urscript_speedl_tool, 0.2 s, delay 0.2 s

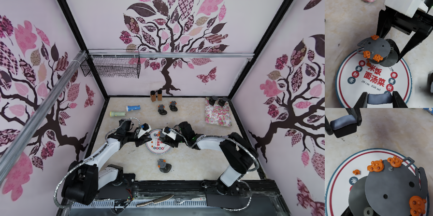R 30 816 399, -80 55 23, 26 -3 96, 55. L -78 768 384, 81 53 25, 33 -6 -94, 29. Camera 903, 1 78 63, 100 -1 0

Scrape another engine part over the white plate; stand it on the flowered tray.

speedl(in_tool([0.003, 0.001, -0.001, 0.01, 0.02, -0.02]), a=5) # right
rq_move(216) # right
speedl(in_tool([0.000, 0.000, 0.000, 0.00, 0.00, 0.00]), a=5) # left
rq_move(255) # left
